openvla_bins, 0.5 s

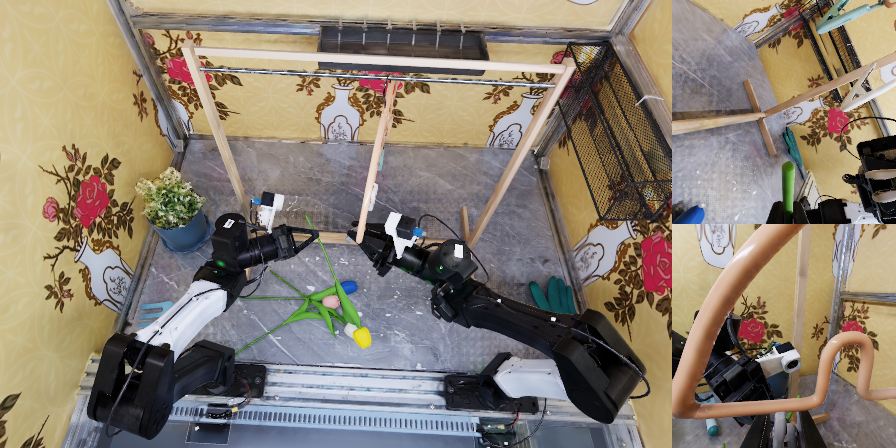R 40 12 782, -89 -46 5, 43 -79 43, 17. L -51 24 877, 91 -26 34, 30 -16 -94, 4. Camera 981, 1 -53 -85

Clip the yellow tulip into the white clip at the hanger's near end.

128 127 128 128 128 128 0 138 117 105 198 140 135 0
